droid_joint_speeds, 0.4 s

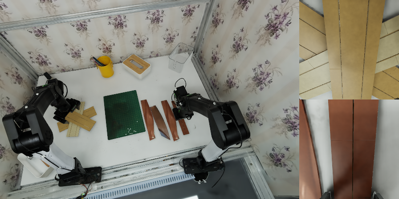R joints 13 96 47 -35 2 5, 274 -239 14, 13 0 -99, 15 -99 2, 41. L joints 12 104 73 -60 0 -48, 313 369 71, -1 0 -100, 86 -51 -1, 87. Camera -96 -36 877, 50 -3 -86, -9 -100 -1

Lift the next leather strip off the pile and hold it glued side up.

[0.01, -0.14, 0.21, -0.36, 0.00, 0.01, 0.54, -0.02, 0.11, -0.12, 0.23, 0.00, -0.02, 0.01]
